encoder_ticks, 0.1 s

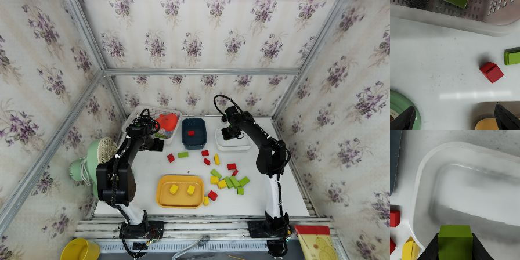R joints 16 132 121 -65 1 -1, 479 -152 98, 24 9 -97, 31 -95 -1, 31. L joints -3 99 83 -60 1 1, 369 287 141, 26 -1 -97, -5 -100 0, 89. Camera -123 64 889, 64 -1 -77, -1 -100 1
2228,3548,3419,1307,2054,2040,31,2011,3171,2992,1368,2057,2057,89

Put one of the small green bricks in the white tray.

2221,3571,3462,1279,2062,2054,0,2011,3171,2992,1368,2057,2057,89
